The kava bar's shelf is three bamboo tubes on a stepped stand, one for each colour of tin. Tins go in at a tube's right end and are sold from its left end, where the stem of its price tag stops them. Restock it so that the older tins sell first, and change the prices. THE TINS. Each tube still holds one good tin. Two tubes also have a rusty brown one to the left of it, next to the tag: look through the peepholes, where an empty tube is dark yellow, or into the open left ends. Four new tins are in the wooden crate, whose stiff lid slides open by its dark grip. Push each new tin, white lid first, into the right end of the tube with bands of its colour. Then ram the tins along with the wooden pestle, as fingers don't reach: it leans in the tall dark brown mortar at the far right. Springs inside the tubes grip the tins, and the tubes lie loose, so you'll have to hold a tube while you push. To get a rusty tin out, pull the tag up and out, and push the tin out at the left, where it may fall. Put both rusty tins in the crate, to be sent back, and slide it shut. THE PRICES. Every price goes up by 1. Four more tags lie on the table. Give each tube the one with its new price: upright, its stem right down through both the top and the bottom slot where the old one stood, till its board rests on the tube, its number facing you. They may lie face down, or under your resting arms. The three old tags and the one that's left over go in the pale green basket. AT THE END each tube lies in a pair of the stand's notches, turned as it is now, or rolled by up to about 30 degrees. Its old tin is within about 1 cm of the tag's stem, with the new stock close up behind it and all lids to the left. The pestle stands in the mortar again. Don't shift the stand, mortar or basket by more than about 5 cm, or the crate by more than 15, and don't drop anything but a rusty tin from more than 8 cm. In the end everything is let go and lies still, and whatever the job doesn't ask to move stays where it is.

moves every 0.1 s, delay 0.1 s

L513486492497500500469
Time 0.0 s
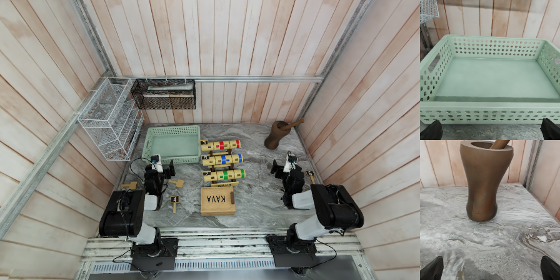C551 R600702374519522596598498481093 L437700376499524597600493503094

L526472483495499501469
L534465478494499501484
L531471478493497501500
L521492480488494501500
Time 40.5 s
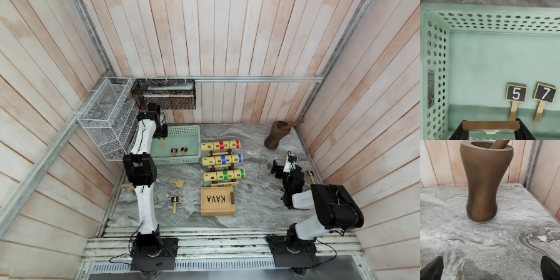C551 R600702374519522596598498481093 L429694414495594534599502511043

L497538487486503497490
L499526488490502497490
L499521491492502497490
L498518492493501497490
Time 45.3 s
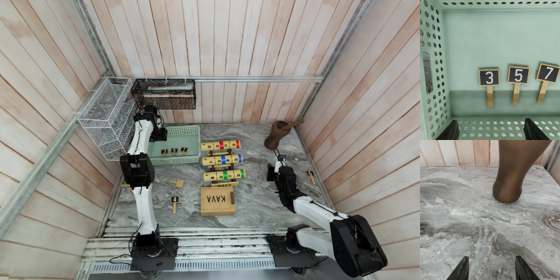C551 R584699366512542590599497489044 L428693407499596529600499505062

R479508477480502500500 L525498479505517498500
R479504476480503500500 L529496482507519498500
R481508472478504499500 L530495485510521497500
R482508473479503499500 L528498486508519498500
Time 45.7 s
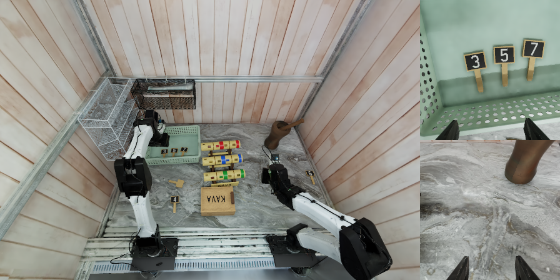C551 R574700361508558581600497492044 L434693397506596529599497490062

R482508472479503498500 L529499484508521497500
R482510470477503498500 L531499483508522497500
R483509472479503497500 L528501483507520497500
R482507472479503497500 L530500481507521497500
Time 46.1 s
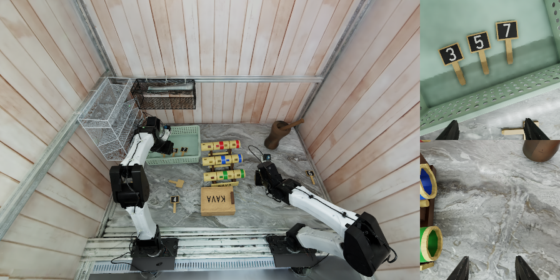C551 R564700355505571570600497495044 L442694387514594530596495471062

R481507469477503497500 L532501480507522497500
R483507471479502497500 L529502481506520497500
R481506470478502498500 L531502479506521496500
R480507467477501498500 L531502479506521496500
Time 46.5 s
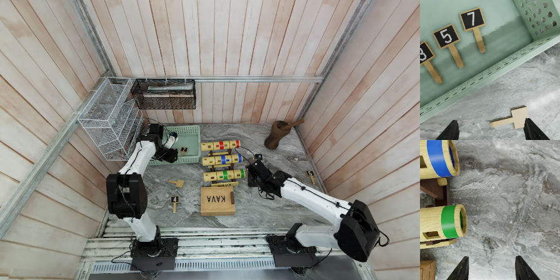C551 R555700350505582557600497496044 L449695378522593530588494453062

R481506469479501498500 L529503480505520496500
R480505467478500498500 L531502478505521496500
R479505465476500498500 L532503476505522496500
R481504468478500497500 L529504477505520496500
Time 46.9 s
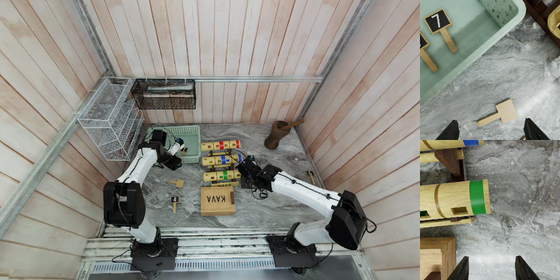C551 R545700344502591542600498498044 L457696369530591528578494437062

R480504467477500497500 L531503475505520496500
R481503464476500497500 L532504474505521495500
R483503466478500497500 L530504477504520496500
R482502465477499496500 L530504475504520495500
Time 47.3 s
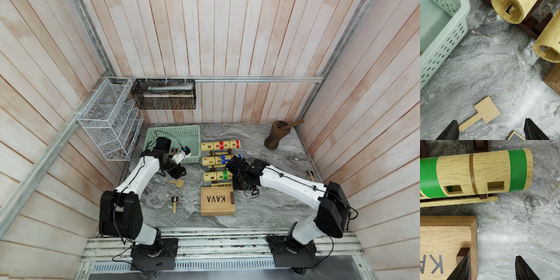C551 R534700338499597523600501501044 L465698358538589524562494422062

R481502463476499496500 L531504474504521495500
R483502466478499496500 L529504474503519495500
R494502471483499495500 L530504473503521495500
R506502477488500494500 L531504472503521495500
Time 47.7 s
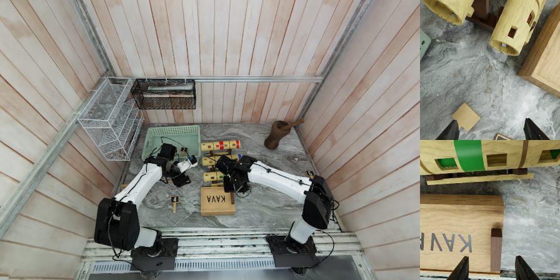C551 R525700333497600509600503502044 L472699350544588519548495412062

R511501483491500494500 L529505473502519496500
R511500487493500494500 L530505471502520495500
R510500489494500494500 L529504473502519495500
R509500490495500495500 L528505473502519495500
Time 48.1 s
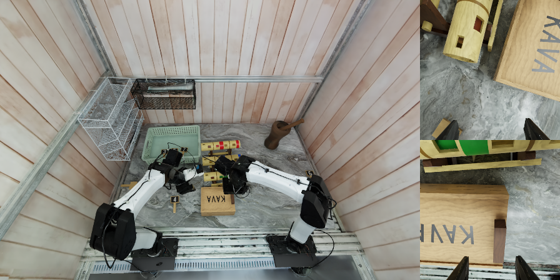C551 R525700330497600504600503502044 L479701341549586513530497405062

R509501491496500495500 L521503483501513496500
R508501492497500496500 L518502486501511496500
R505501494498500497500 L516502488501510496500
R502501497 L517503485500510496500
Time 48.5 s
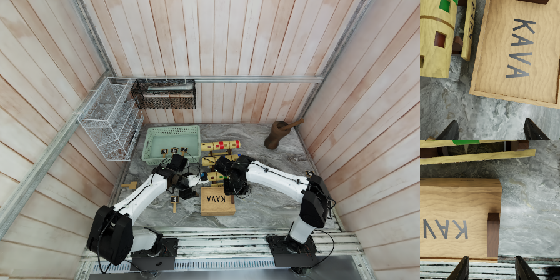C551 R527700329500600501600500502044 L484702335551585508517499402062

L516503486500509497500
L514502489500508497500
L513502491500507497500
L512502492499507497500
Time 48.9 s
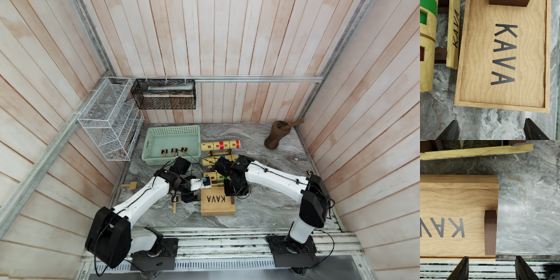C551 R527700328502600500600498502044 L487702331553585505510500400062

L512502491499507497500
L512502490499507497500
L510502492499505497500
L508502494498504497500
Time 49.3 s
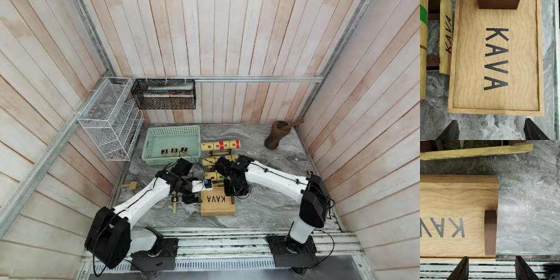C551 R527700328502600500600498502044 L489703329553585503505501400062

L507501497498503497500
L507501497498503497500
L506501498498502498500
L506501498498502498500
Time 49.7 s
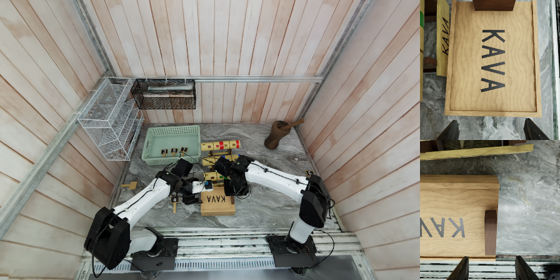C551 R527700328502600500600498502044 L489703328554584503504501400062

L505502498
L504502498
L503502499
hold
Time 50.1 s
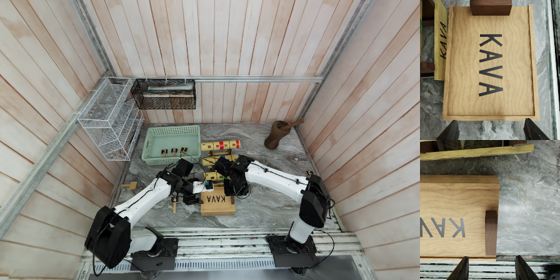C551 R527700328502600500600498502044 L490703328556583501502499400062

hold
hold
hold
R501510500 L499507502500500500478
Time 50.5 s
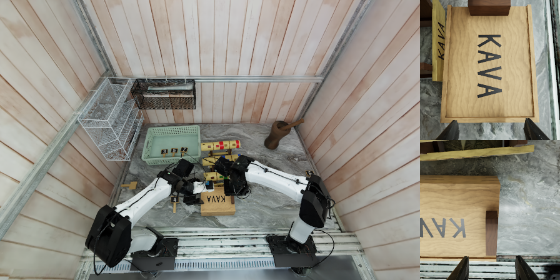C551 R527700328502600500600498502044 L491703328556583500502499400062

R501518499 L499513503500500500478
R502525498499501499500 L499518503500500500489
R504523497 L499514502
R503520498 L499511502
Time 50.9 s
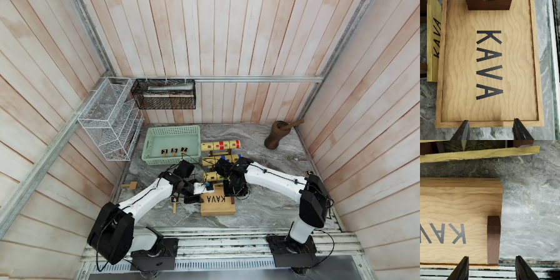C551 R526704328501600501600499502044 L491707328555583499501498400041

R502519498 L500508503
R504520497 L499510502
R505520497 L499510501
R505518497 L499509501
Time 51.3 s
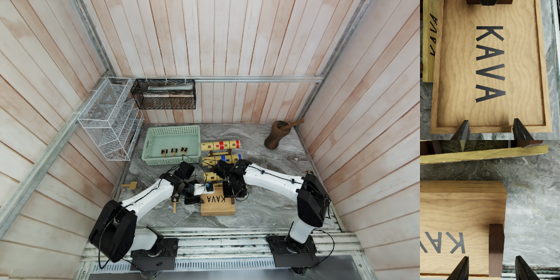C551 R526708329500600501600500502044 L491710328556583500501499400041

R505514497 L499509501
R505511497 L498509501
R506510496 L498508501
R506510496 L497507500
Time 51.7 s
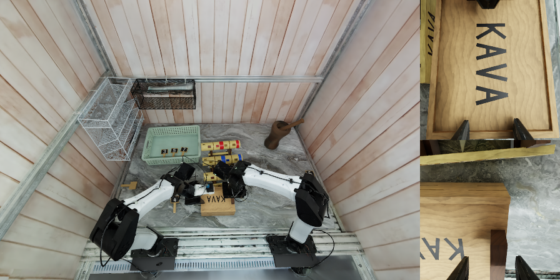C551 R525709329500600501600500502044 L492711328556583500501499400041

R507510495498500497500 L496506499
R507509495498500497500 L496506499
R506508496 L495506499
R503504498 L495506499
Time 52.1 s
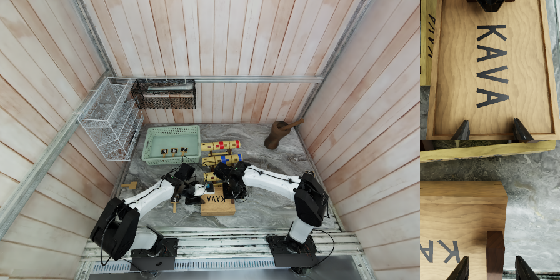C551 R526711328501600500600499502044 L492711329557582500501500400041

R502502499 L495505499
L495505499
L495505499499499503500
L495505499499499503500
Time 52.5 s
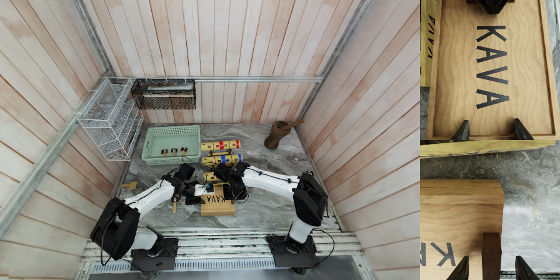C551 R527712328502600500600498502044 L492711329558582500500500400041

L495505499499499503500
L495505499499499503500
L495504499499499503500
L495504499
L495504499
L496504498
L496504498
L496503499
L497503499
L497503499
L497503499
L497503499
L497503499
L497503499
L497503499
L497503499
L497503499
L497503499
R500499500500500500462 L497503499
R500499500500500500462 L497503499
R500499500500500500483 L497503499
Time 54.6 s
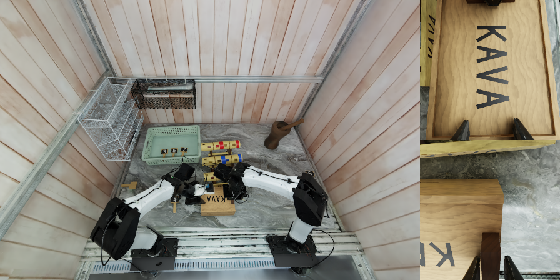C551 R527712328502600500600498502019 L492712329558582500501500400041

R500499500500500500493 L497503499
R500499500500500500493 L497503499
R500499500500500500493 L497503499
R507499501 L497503499
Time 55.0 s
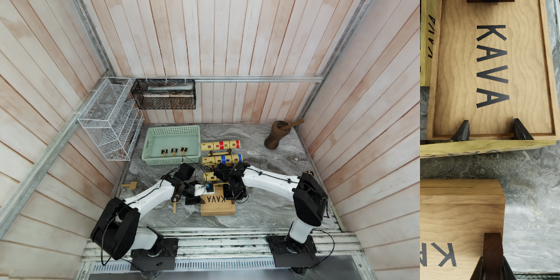C551 R527712328502600500600498501014 L492712329558582500501500400041

R514499502 L497503499
R527499502 L497503499
R537499501 L497503499
R543499501 L497503499
R543499501 L497503499
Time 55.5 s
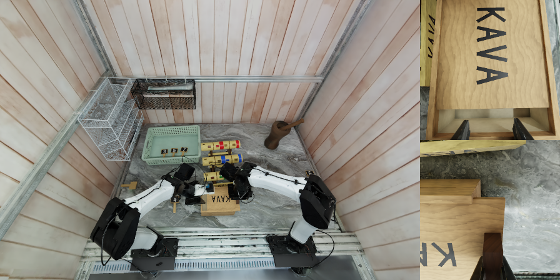C551 R534712328501600500600499501014 L492712329558582500501500400041

R543499501 L497503499
R542499501 L497503499
R540498501 L497503499
R535498501500500500490 L497503499
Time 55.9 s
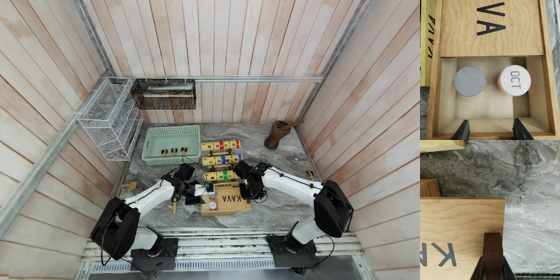C551 R548712328501600500600499501014 L492712329558582500501500400041

R529498501 L497503499
R519498500 L497503499
R516498500 L497503499
R515498500 L497503499
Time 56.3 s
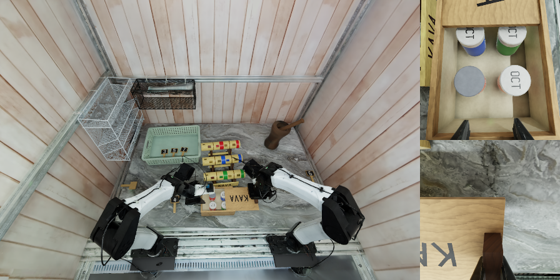C551 R556712328501600500600499501014 L492712329558582500501500400041

R516498500 L497503499
R514498500 L497503499
R512498500 L497503499
R512498500 L497503499
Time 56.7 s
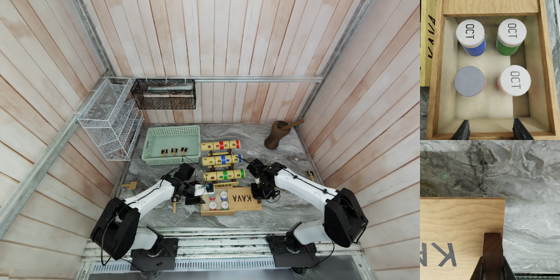C551 R559712328501600500600499501014 L492712329558581500500500400041

R512498501 L497503499
R512498501 L497503499
R510498500 L497503499
R507498500 L497503499
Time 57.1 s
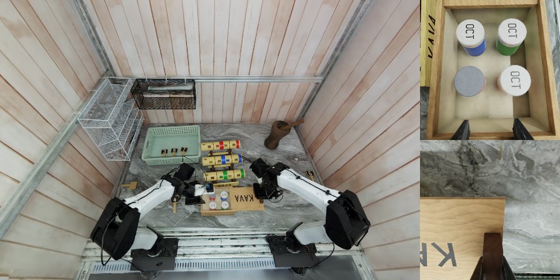C551 R562712328501600500600499501014 L492712329558581500500500400041

R506498500 L497503499
R506498500 L497503499
R506498500 L497503499
R506498500 L497503499
R506498500 L497503499
R506498500 L497503499
R505498500 L497503499
R505498500 L496503499
R505498500 L496503499
R505498500 L496503499
R505498500 L496503499
R505498500 L496503499
R502499500500500500540 L498502499500500501522
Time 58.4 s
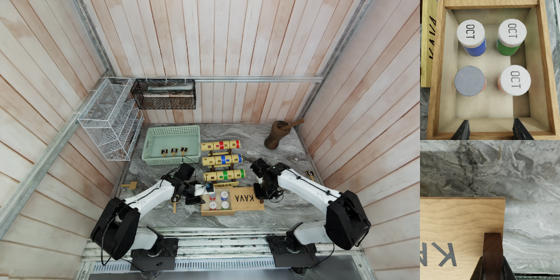C551 R562712328501600500600499501014 L492711329558581500500500400041

R499500500500500500540 L500500500500500500522
R499500499500500500531 L500500497499501500512
R498502499499499500505 L500501493497501500500
R498488499506499504500 L503482494504502497500
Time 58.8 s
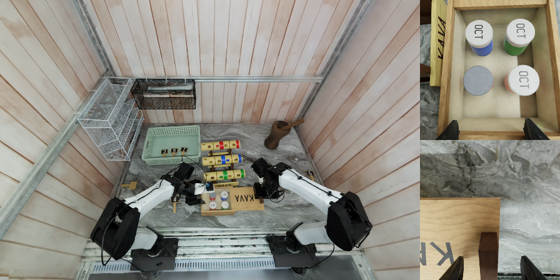C551 R563711328501600501600499500055 L492711331558581503502503400062

R498474499513499508500 L506462495511503494500
R485462500518499510500 L508445510513502495500
R472459502518498509500 L514432528514501496500
R460471503513498505500 L523432543514501495500
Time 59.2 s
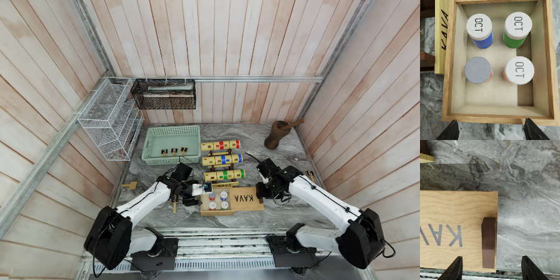C551 R562703327493599515600506502056 L489707331553584508503508400062

R453478509511500503500 L525438547513501494500
R452482513510502503500 L523450541511501494500
R464488514508504503500 L520461528508502493500
R462490515509504504500 L521463533510502492500
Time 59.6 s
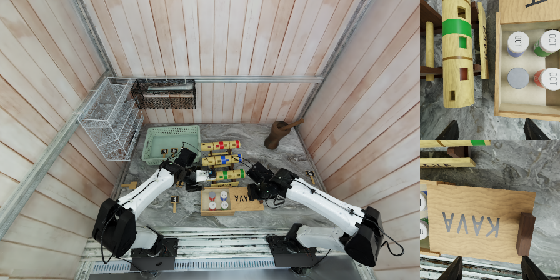C551 R550697326491597523599507509056 L491696343548586516505516401062

R457491515510504504500 L523463540511502492500
R446491515511502504500 L526462550513501492500
R455492515509502505500 L525463541512502491500
R456493515510503505500 L525464541513502491500
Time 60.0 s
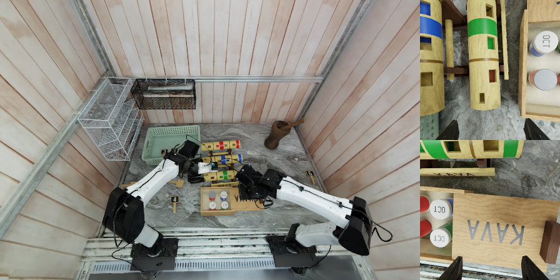C551 R539696328492595529599505509056 L493695353544588520506519402062

R454494515511502505500 L525465545513502491500
R444495514512501505500 L527465553514501491500
R454496513510501506500 L526466543513502490500
R455500514510502506500 L526466543513502490500
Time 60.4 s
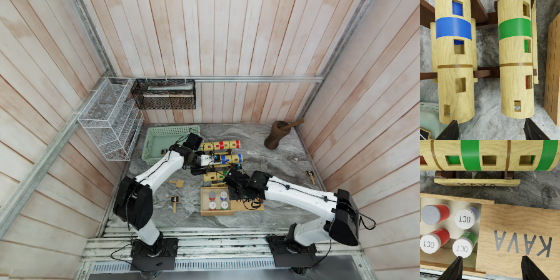C551 R528697330492593535599504511056 L494695364539589524507523403062

R454503514511502506500 L527464547514502490500
R447506513512501506500 L529463554515501490500
R453504511510501507500 L527465544514502490500
R460505512510501507500 L526465538513502490500
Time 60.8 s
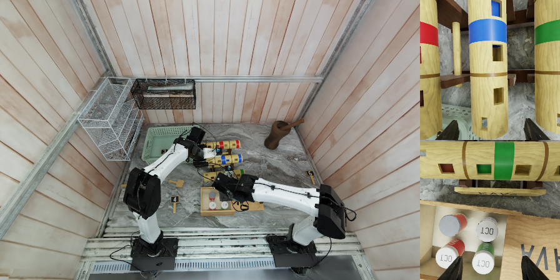C551 R519700331492591541599503512056 L496695376536589529507528404062

R465504512509501507500 L525463535513503490500
R466506510509501507500 L526462536513503489500
R468507508508501506500 L524464531512503489500
R471505507507501506500 L523466526511503489500
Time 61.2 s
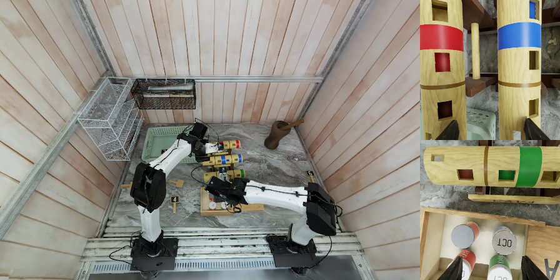C551 R513704333490588546599504513056 L497694384534588533508532406062

R474504507506501505500 L523467524510503489500
R476503506506501505500 L524468523510503489500
R477503505505500505500 L524469524510503489500
R477503505505500505500 L524470525511503489500
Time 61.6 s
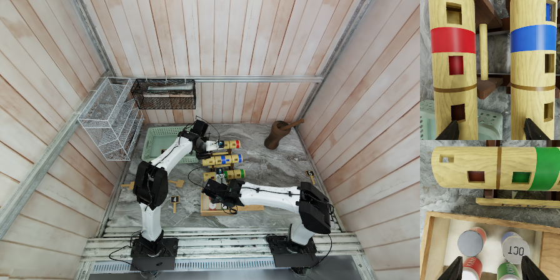C551 R509706334490587549599504513056 L498693387533588534508533406062

R477504505505500505500 L523471524510503489500
R479503504505500504500 L523473521509503489500
R482501503504500504500 L522473518509503489500
R484499503504501504500 L522473514508503488500
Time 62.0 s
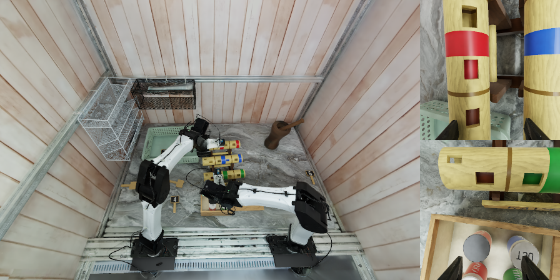C551 R507707334489586550599505514056 L499693390532587536508536407062

R485499503503501504500 L522473512508504488500
R485499503503501504500 L522473512508504488500
R485499502503500504500 L522473512508504488500
R487498502503500504500 L521474512508503489500
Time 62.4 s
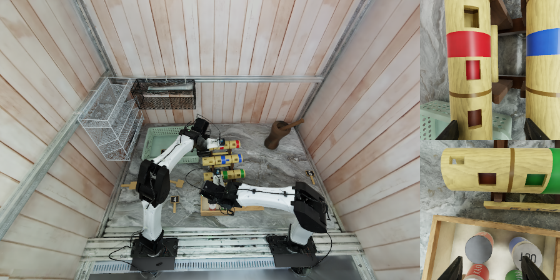C551 R506708334489585551599505513056 L499693391533587537508536407062

R490496502502500503500 L519476510507503490500
R494496503 L515481506505503492500
R497498502 L511488502503502494500
L506493499501501497500
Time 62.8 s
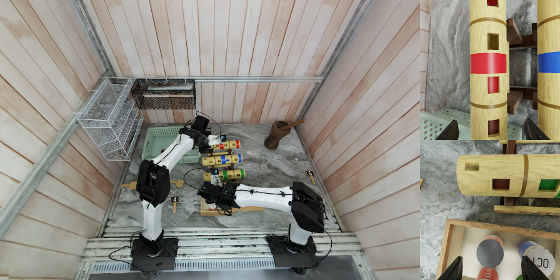C551 R503707335486583553599508514056 L503688394540582541509541409062

R502502499 L503496498
R502502499 L500498498
R502502499 L499498499
R502502499 L499498499
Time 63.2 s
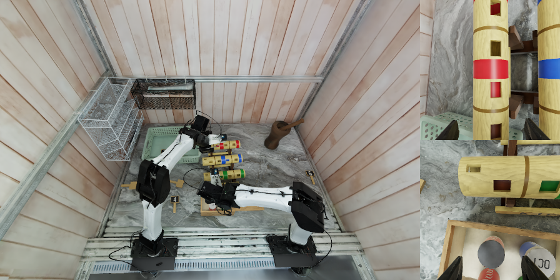C551 R503707335486583553599508513056 L504687394542581541509541409062

R502502499 L499498499
R502502499 L499498499
R502502499 L499498499
R502502500 L499498499
R502502499 L499498499
R502502499 L499498499
R502501500 L499498499
R499511500499500497500 L499498499
R497519500498500495500 L499498499
R496519500498500495500 L499498499
R495515500498500496500 L499498499
R494507501499500498500 L499498499
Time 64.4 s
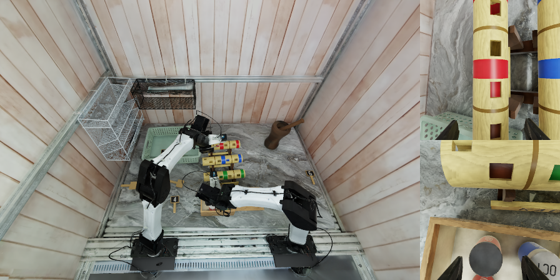C551 R504714335491586551599502513056 L504687394542581541509541409062

R493504501 L499498500
R495502501 L500498500
R495502500499500499500
R495503501
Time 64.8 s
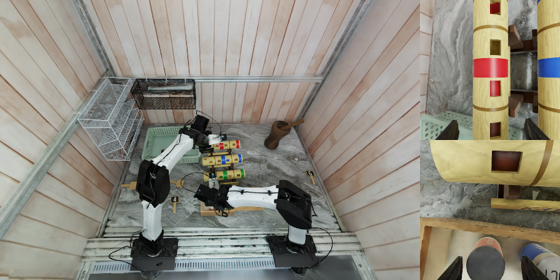C551 R503717335493586550599500513056 L503687394541581541509541409062

R495505501499500499500
R496506500
R496505501499500499500
R495502501
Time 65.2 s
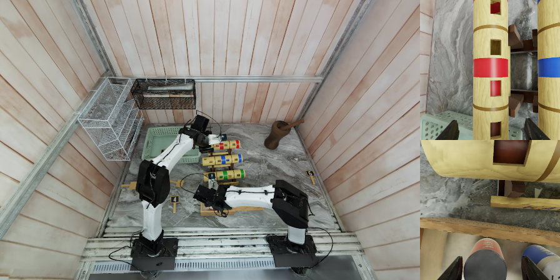C551 R503719335496587549599497513056 L503687394541581541509541409062

R495499501
R495497501
R495496501
R495496501
R495496501
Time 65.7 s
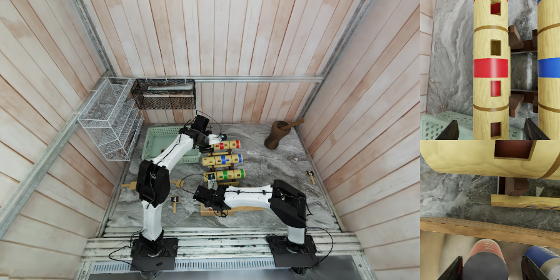C551 R503720335496587549599497513056 L503687394541581541509541409062

R496497500
R498499500
hold
hold
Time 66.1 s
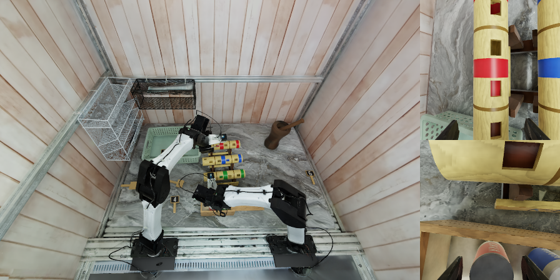C551 R502719336495587549599498513056 L503687394541581541509541409062

hold
hold
hold
hold
R499500499500500500466
